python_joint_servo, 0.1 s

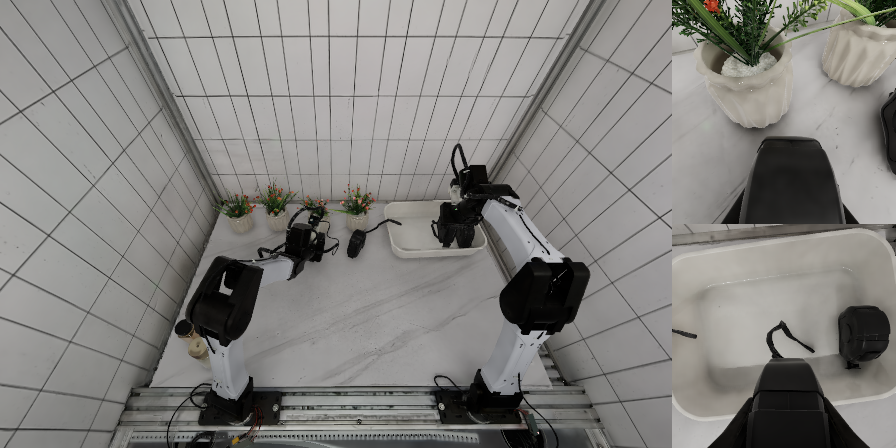R joints -1 114 108 -58 1 4, 485 -314 176, 45 -3 -89, -8 -100 -1, 45. L joints -20 112 61 13 -1 -1, 482 130 56, 74 -27 -61, -34 -94 0, 44. Camera -53 61 796, 65 0 -76, 0 -100 0
right.servo_j([-0.020, 1.984, 1.893, -1.006, 0.014, 0.076])
right.gripper.move(0.045)
left.servo_j([-0.342, 1.958, 1.072, 0.227, -0.021, -0.012])
left.gripper.move(0.044)

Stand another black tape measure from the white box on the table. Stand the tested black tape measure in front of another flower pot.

right.servo_j([0.108, 1.784, 1.685, -1.037, 0.197, 0.487])
right.gripper.move(0.030)
left.servo_j([-0.343, 1.992, 1.038, 0.300, -0.027, -0.012])
left.gripper.move(0.030)
